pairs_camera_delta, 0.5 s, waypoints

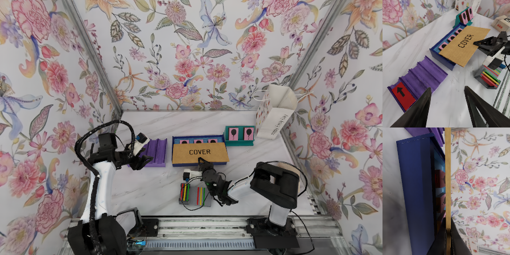R 47 169 864, -32 -57 76, -2 -80 -60, 6. L -204 123 769, 57 0 82, 68 56 -48, 62. Camera 881, 0 -64 -77

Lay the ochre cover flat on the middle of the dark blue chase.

R: position x=+0 y=+4 z=+5 rotation rx=+0.3 ry=+0.2 rz=-0.2 grip=+13 | L: position x=+0 y=+0 z=+0 grip=+1
